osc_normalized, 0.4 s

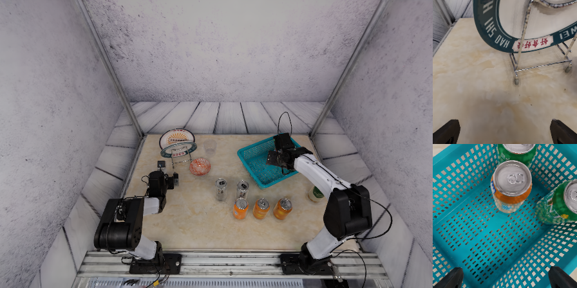R 415 -256 159, 53 -17 -83, -29 -96 1, 81. L 384 325 81, 87 9 -48, 8 -100 -6, 88. Camera -125 53 898, 66 1 -75, 0 -100 -1

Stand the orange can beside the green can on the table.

[0.246, -0.109, -0.001, -0.008, -0.034, -0.062, -0.86, 0.000, 0.000, 0.000, 0.000, 0.000, 0.000, -1.00]
